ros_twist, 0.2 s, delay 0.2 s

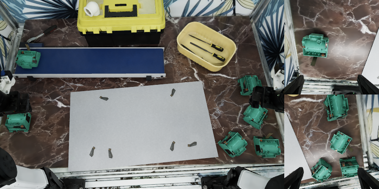R 251 -408 179, 23 -5 -97, -21 -98 0, 93. L 251 436 138, 1 1 -100, 13 -99 0, 93. Camera -4 6 871, 39 -1 -92, -2 -100 0

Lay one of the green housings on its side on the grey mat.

right_twist: {linear: {x: 0.000, y: 0.000, z: 0.000}, angular: {x: 0.00, y: 0.00, z: 0.00}}
right_gripper: {position: 0.093}
left_twist: {linear: {x: 0.026, y: 0.045, z: -0.047}, angular: {x: -0.04, y: 0.19, z: -0.05}}
left_gripper: {position: 0.093}
